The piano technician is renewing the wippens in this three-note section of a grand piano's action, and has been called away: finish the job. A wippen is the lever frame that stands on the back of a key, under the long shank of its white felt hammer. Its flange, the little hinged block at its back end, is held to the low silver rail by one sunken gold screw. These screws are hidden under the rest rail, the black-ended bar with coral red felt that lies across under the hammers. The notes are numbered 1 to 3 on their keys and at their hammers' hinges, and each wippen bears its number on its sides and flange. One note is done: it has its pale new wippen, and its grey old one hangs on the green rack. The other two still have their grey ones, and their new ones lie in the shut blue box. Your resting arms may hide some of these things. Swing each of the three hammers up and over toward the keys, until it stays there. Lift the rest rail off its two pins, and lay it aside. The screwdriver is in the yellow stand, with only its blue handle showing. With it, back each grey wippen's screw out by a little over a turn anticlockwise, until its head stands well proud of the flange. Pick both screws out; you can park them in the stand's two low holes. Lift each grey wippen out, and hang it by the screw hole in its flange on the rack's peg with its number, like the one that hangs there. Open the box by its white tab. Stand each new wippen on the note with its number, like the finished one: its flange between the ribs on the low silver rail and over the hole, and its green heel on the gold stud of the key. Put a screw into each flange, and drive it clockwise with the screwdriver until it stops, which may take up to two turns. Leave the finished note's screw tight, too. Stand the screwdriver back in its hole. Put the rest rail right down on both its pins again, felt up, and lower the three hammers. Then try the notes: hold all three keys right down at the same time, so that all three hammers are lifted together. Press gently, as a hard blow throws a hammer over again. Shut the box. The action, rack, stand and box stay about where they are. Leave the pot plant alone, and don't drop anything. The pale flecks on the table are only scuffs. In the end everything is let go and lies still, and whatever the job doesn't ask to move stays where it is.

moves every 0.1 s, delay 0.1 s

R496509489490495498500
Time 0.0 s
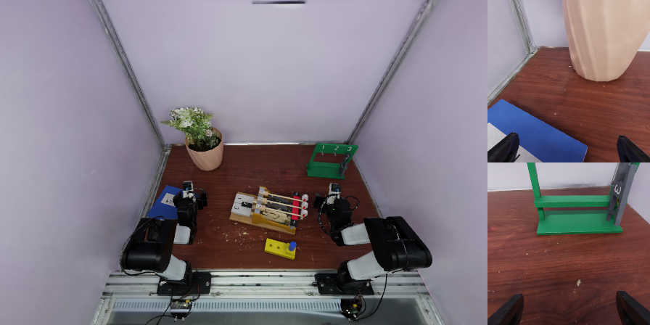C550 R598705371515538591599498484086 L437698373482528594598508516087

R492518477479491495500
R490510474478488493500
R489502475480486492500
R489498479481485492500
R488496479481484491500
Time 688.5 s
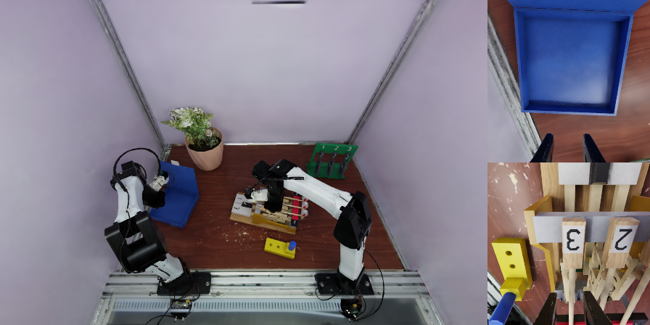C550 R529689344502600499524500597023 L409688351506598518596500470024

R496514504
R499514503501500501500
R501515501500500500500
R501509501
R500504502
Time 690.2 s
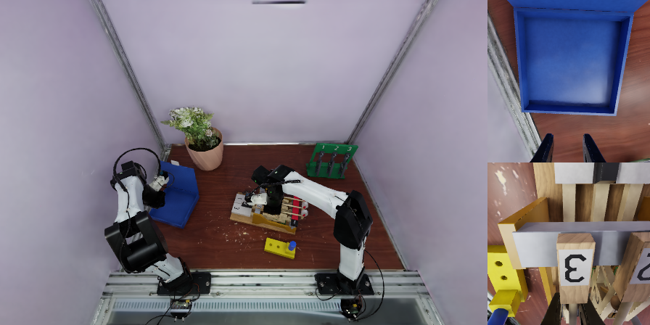C550 R529696345502600500524500597013 L409688351506598518596500470024

R501501502
hold
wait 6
R499500500499500500505 L522499515511499507500
R499500500499500500505 L544499529523497515500
R503494497498500498511 L569498531531495513500
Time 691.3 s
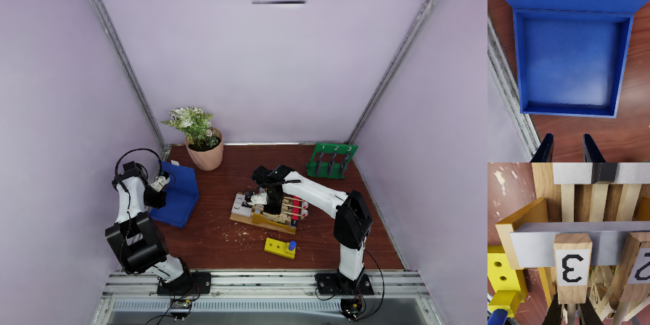C550 R529696345502600500524500597014 L413690352504598521595503469024

R506488494497500497508 L575491532536491509500
R504477494497500498505 L572489533539486499500
R502469495497500499500 L573492533539484492500
R508467510498505506500 L572492530537484483507
R515470523499510512500 L570488530536485478507
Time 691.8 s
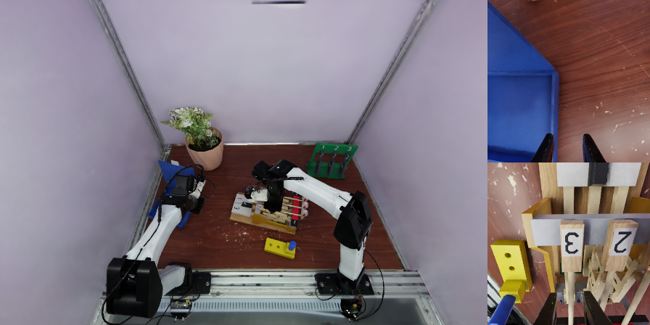C550 R528688345500600500525500597023 L450693356501585553593518469025

R536477537500516518500 L565483529534486473512
R549475546504519522500 L565481527532489470509
R557470545510519525500 L560481524528491468505
R559469542513517525500 L557483521524493467500
R560471536515515523500 L552483519521494468500
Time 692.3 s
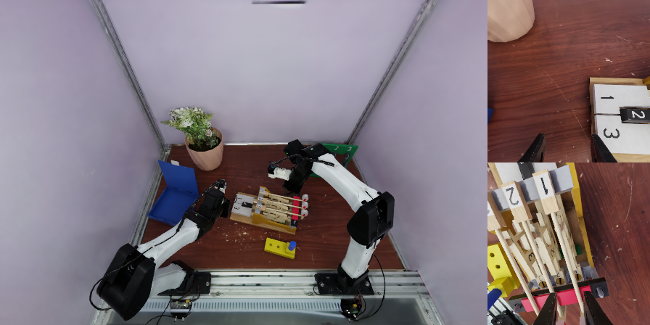C550 R548679361479598505551507586023 L477696360519564575597500476039

R561471534517514522500 L549482517519496468500
R564472527520514519500 L541493512513496473500
R566469522522514517500 L535504507507497478500
R567471512522513512500 L521500505505497484500
R567474506521513508500 L510493506505496488500
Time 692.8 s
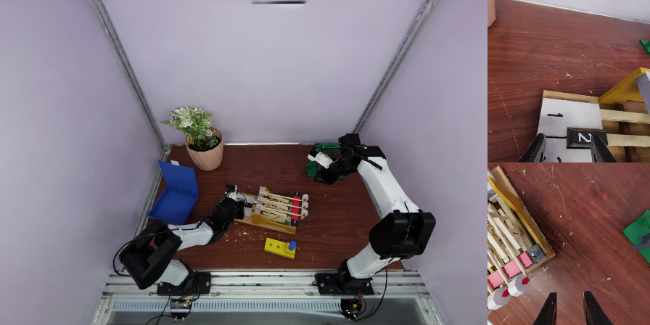C550 R580670371463588531573507568023 L495702361534551579594477475039

R541483503515507504500 L503485506506496491500
R516490503510500502500 L502486506506497494500
R497495505507496501500 L500490504505497496500
R494497505506495501500 L500492503504498497500
R495498504505496500500 L499494502503498498500
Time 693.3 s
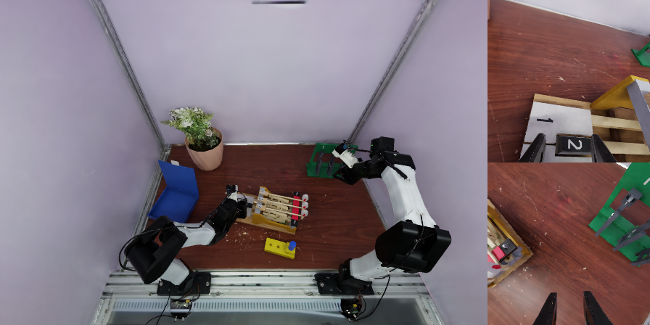C550 R595665371463581546581504559023 L497700362536545582592470476039

R496497504504497500500 L499497501
R497497502504498500500
R497497501503498500500
R498498500
hold
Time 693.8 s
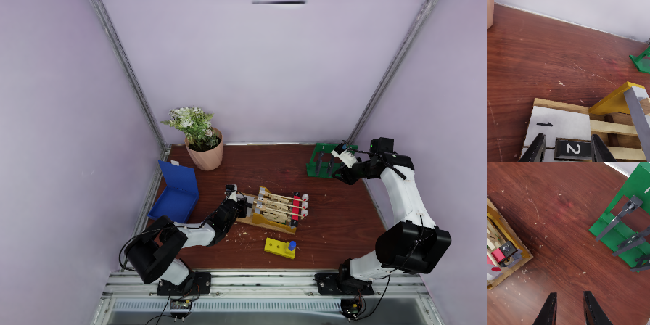C550 R594664372462579547579502561023 L496698363535543583592470477039

hold
hold
hold
L501503502501500499500
L502504505502500497500
L502509506502500498500
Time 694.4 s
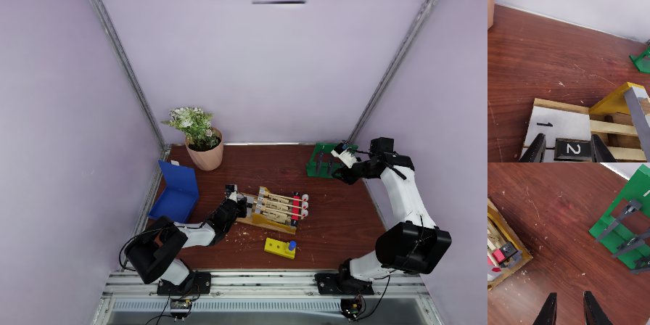C550 R594664372462579548579501562023 L496699363535542583592469477039

L502512506
L501515504500500499500
L500519502499500500500
L500513502
L500506502
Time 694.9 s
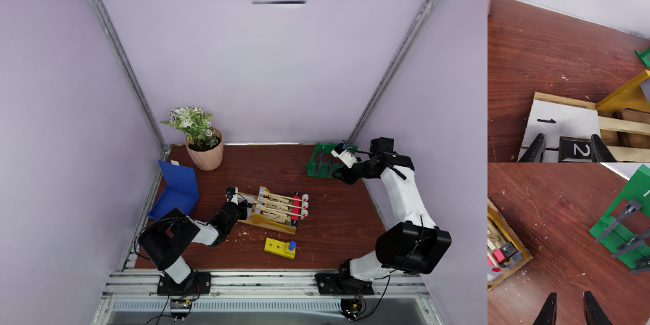C550 R594664372462579548579501562023 L497706363535544583593470477039

L501500504
L501501504502500498500
L501505503
L500508502
L499507502
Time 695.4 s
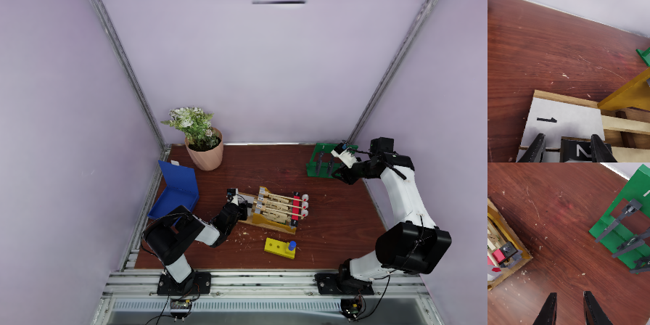C550 R594664372462579548579501562023 L497708364535543583592470477039

L499505502
L499508501
L498509501
L498511500
L498512500
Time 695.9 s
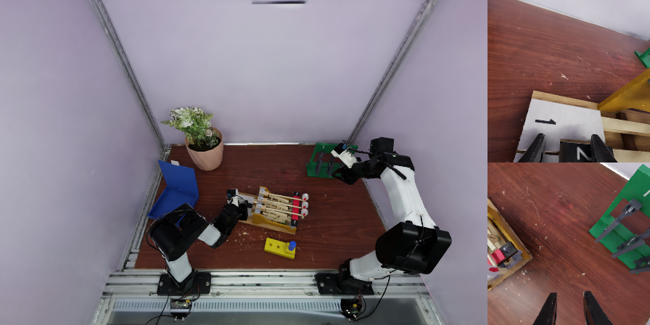C550 R594664372462579548579501562023 L498708364536541584592468476039

L497514499497501502500
L496517498496501503500
L496517498496501503500
L496516497496500503500
L495516497496500503500
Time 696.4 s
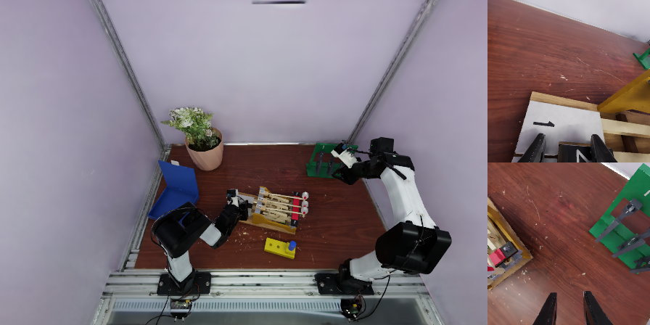C550 R594664372461579548579501562023 L498709365536539585591468476039

L495515497495501503500
L496515497495501504500
L496515497495501504500
L495515497495500504500
L495514497496500504500
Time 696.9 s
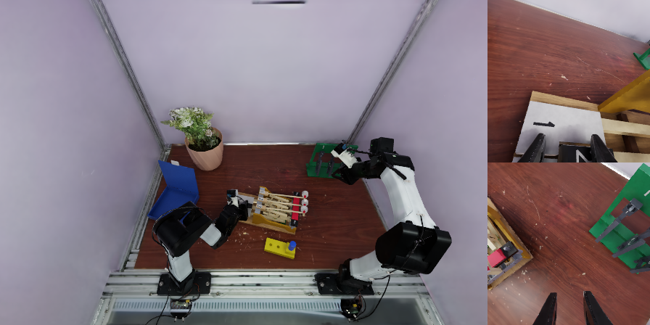C550 R594664372461579548579501562023 L498709365536539585592468476039

L496511497496500503500
L497510497497500503500
L497510497497500503500
L497509497497500503500
L497508497497500503500
L497508497497500503500
L497508497497500502500
L497508497497500503500
L497508497497500503500
L497508497497500503500
L497508497497500503500
L497508497497500502500
L497508497497500502500
L497508497497500503500
L498507498499500502500
L499506498500500501500
L499509497
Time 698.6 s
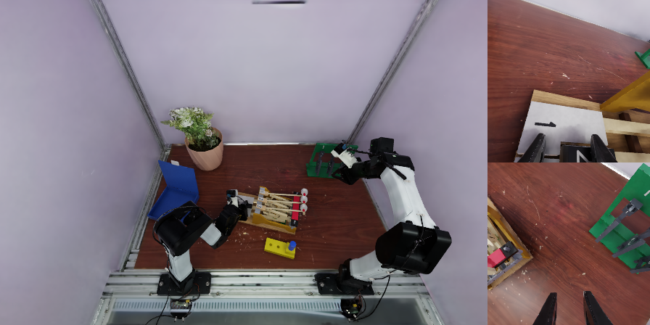C550 R594664372461579548579501562023 L497710365536539585592468476039

L499512496499500502500
L499512495498500502500
L499512494496500502500
L499513494496500502500
L500513494496501502500
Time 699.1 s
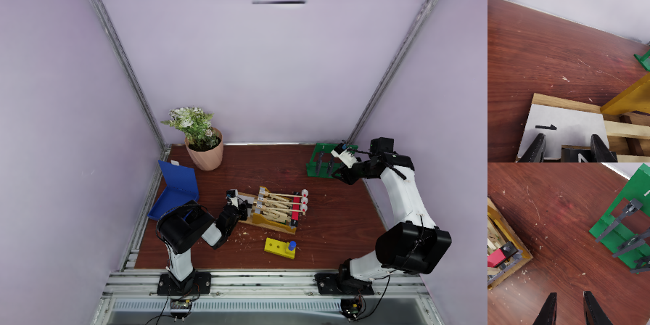C550 R594664372461579548579501562023 L497709365536537586592468475039

L500513494496501502500
L500513494496501502500
L499513494496500502500
L499513494496500502500
L499513494496500502500
L500513494496501502500
L500513494495501502500
L500513494495501502500
L499513494496500502500
L499513494496500502500
L499513494496500502500
L498513493494501503500
L497512492492501504500
L496509492492501505500
L496505492492500504500
L497501492493501504500
L497498493493501504500
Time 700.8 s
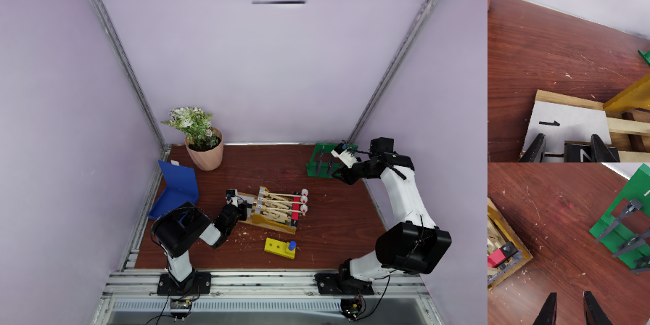C550 R594664372461579548579501562023 L496710365534541584593470477039

L498490494494501504500
L499482494495501503500
L498473496496502505500
L496466498497503506500
L491453504501506510500
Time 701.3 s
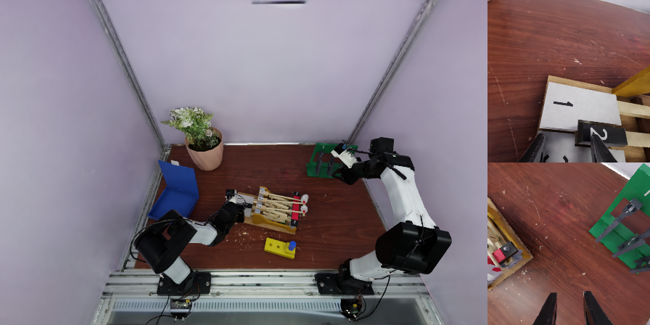C550 R594664372461579548579501562023 L493710360530556577595477480039

L487441510504509513500
L483432515507513517500
L480428516508516520500
L477429516507520523500
L473430515507523525500
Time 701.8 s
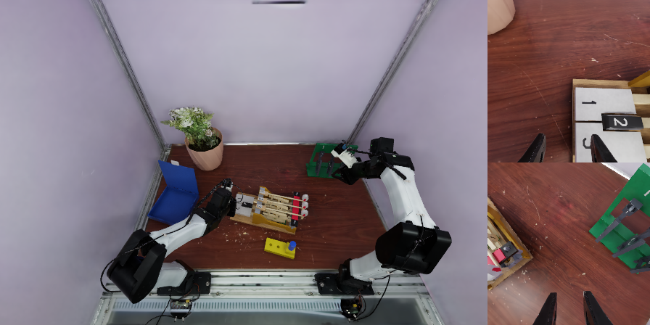C550 R594664372461579548579501562023 L482697362521568570596499472039

L468429517506527527500
L464427517506530529500
L460427519505535531500
L457430520504538532500
L452440522502543532500
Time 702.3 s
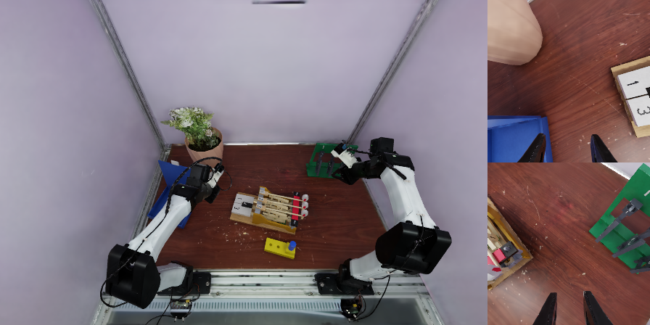C550 R594664372461579548579501562023 L462678367511580560580529447039

L447445523500546532500
L443451528501551531500
L440455532503554530500
L438468537506553529500
L437477542509552528500
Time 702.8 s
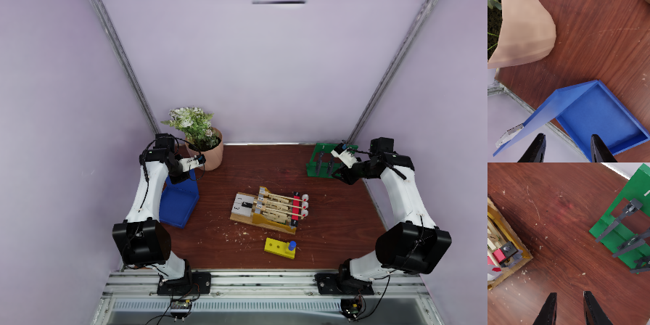C550 R594664372461579548579501562023 L434666376506590542533538414039

L462480533512539520500
L486476526514528513500
L504471519516517508500
L508466520517511505500
L506466522517507504500
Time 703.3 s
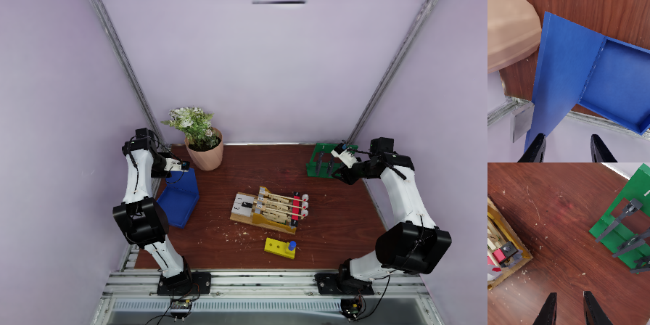C550 R594664372461579548579501562023 L419669380506594535496535406039

L505466522517505503500
L504468521516504503500
L502475516514502502500
L499482512510500502500
L498489509507499501500
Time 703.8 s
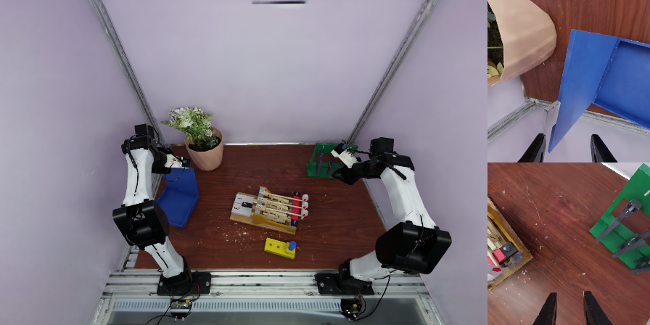C550 R594664372461579548579501562023 L421663383507589544489545411039

L498497506503499501500
L498501504
L499502502
L499503500
L499503499
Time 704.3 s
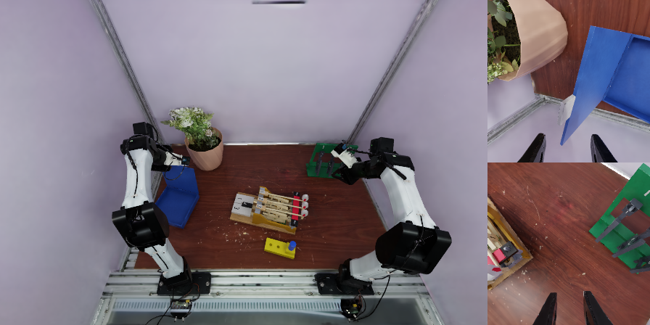C550 R594664372461579548579501562023 L421660385506587549488549414039

L499503499
L499503499
L499503499
L499503499
L499503499
L499503499
L499503499
L501510509500500501500
L503516519502500501500
L504522522
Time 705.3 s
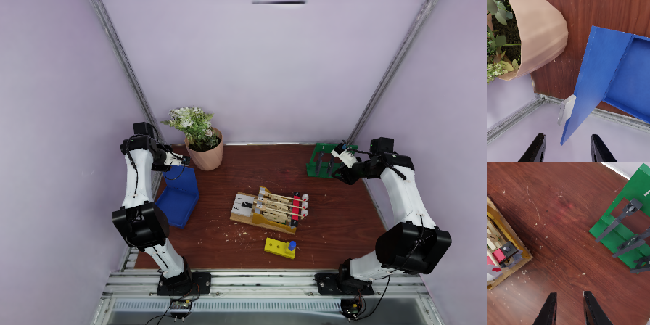C550 R594664372461579548579501562023 L421660386505587549489550414039

L502527520500499500500
L500526515499499500500
L500524511498499500500
L500518507
L500512505
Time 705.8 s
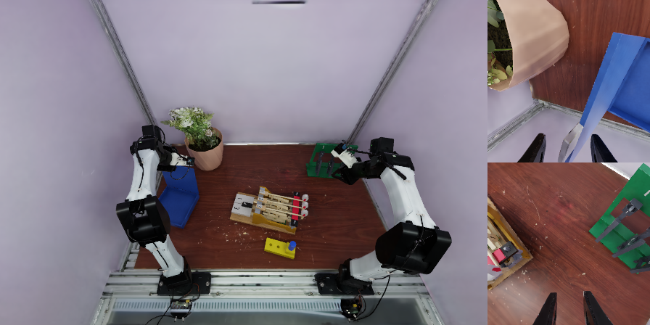C550 R594664372461579548579501562023 L423668391506587549489549413039

L494506493501499500500
L489502482503499500500
L483501464505495500500
L477492453509492502500
L477494446510490502500
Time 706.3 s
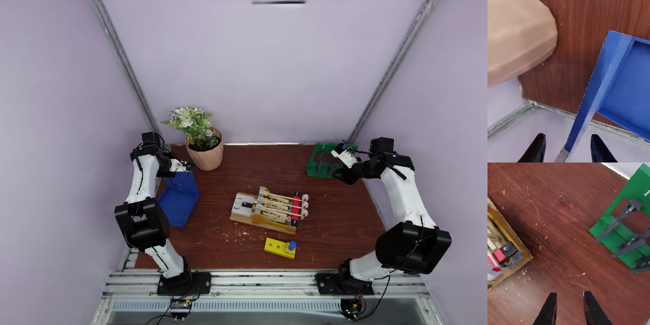C550 R594664372461579548579501562023 L420674384504588547493547412039

L478500447511488502500
L479513452510488502491
L479522455509487501491
L479529461510488501494
L480533466510488502500
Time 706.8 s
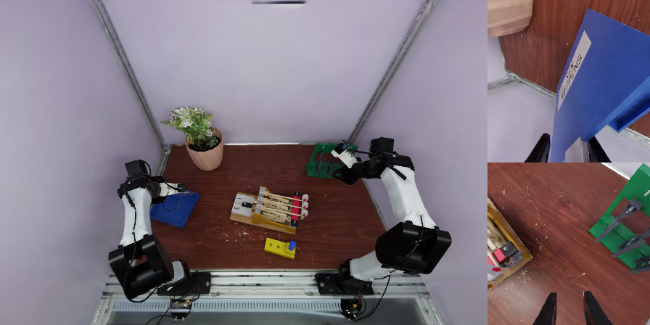C550 R594664372461579548579501562023 L412680360493585552507553415031

L483535474511490503504
L485534481511492503500
L487532489511494503508
L488529494510495503506
L491525499509496504508
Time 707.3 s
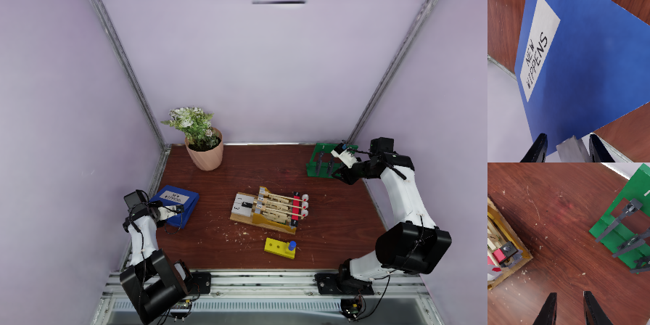C550 R594664372461579548579501562023 L408699345485583553520555419037

L492521502509497504505
L493516505509498503507
L493514505508498503505
L496517503505498501507
L499520500503499499505
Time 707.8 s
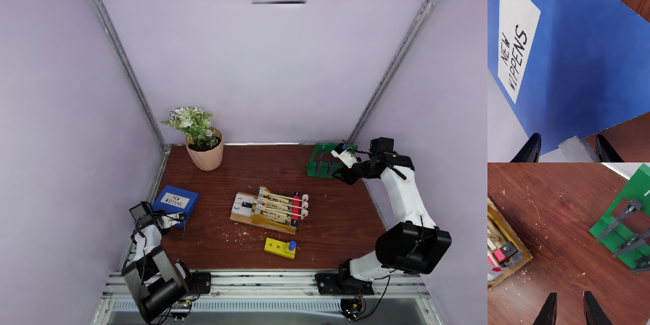C550 R594664372461579548579501562023 L407711343482581555522558422048

L499513500
L498506501503499500500
L498499503504500500500
L499499502503500500500
hold
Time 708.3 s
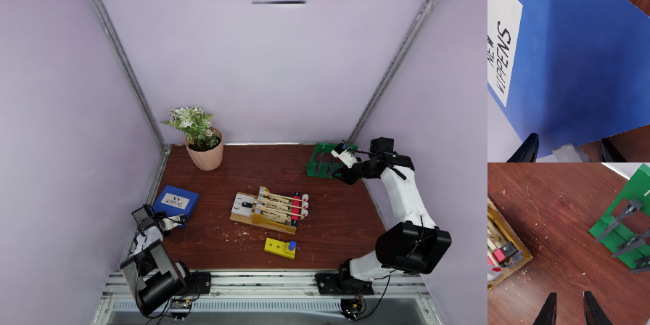C550 R594664372461579548579501562023 L407715342482581556523558422051

hold
hold
hold
hold
hold
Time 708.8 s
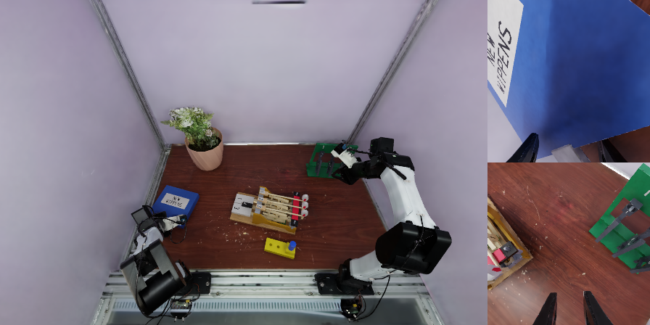C550 R594664372461579548579501562023 L407715342482580557523559423051

hold
hold
L504498493498500499500
L509495485497500497500
L510491482496500497500
L511489481496501496500
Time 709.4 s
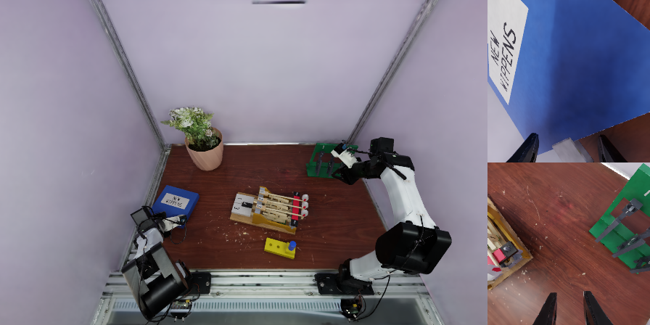C550 R594664372461579548579501562023 L407713341482580557524560424051

L510484484495501496500
L508477487495502497500
L501462498499502501500
L496454505502502504500
L497468504501502503500
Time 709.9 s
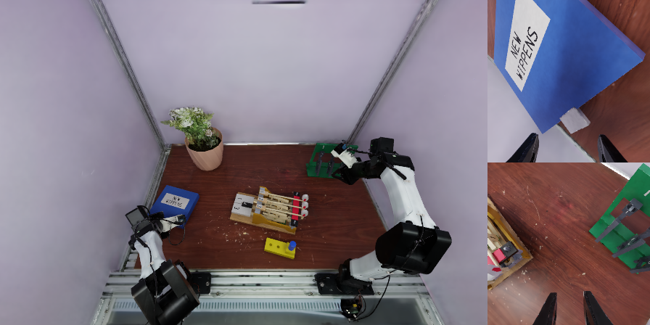C550 R594664372461579548579501562023 L409704338483581557525559424051

L500483500
L503497497497502500500
L502498497
L501496499
L500495500
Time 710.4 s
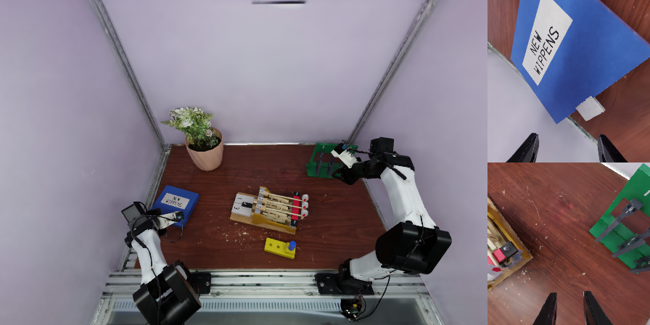C550 R594664372461579548579501562023 L408699338482580557525560424051

L499495501
L499495501
L499498501
hold
hold
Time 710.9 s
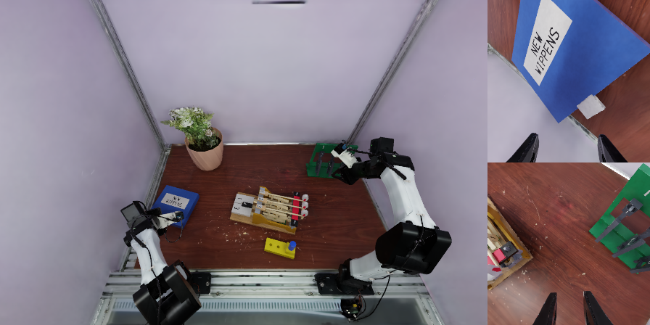C550 R594664372461579548579501562023 L408698338483580557523560423051

hold
hold
hold
hold
hold
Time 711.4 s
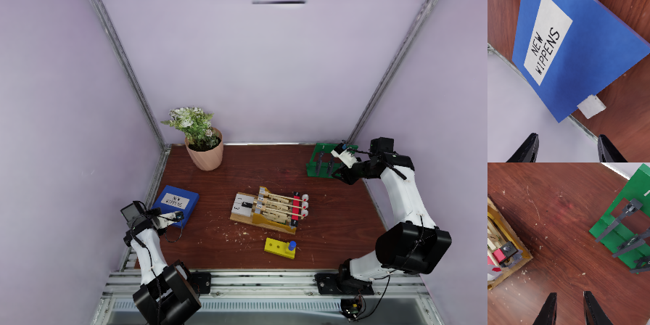C550 R594664372461579548579501562023 L408698338483580557523560423051

hold
hold
hold
hold
hold
